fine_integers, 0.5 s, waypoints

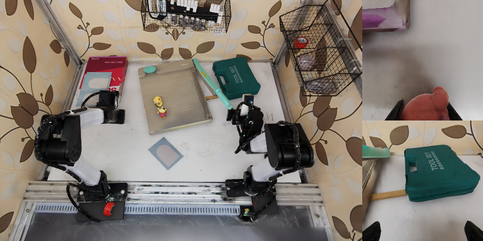R 348 -299 98, 95 3 -30, 1 -100 -4, 93. L 353 277 36, 47 2 -88, -8 -100 -6, 40. Camera -185 -30 919, 50 0 -87, -3 -100 -2
34790,-29903,9799,-24953,201,-18375,9320,35321,27746,3551,-30035,1386,-7498,4001

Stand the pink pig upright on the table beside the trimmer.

34792,-29902,9804,-24952,202,-18377,9320,37682,25480,4003,-30273,1895,-9599,0
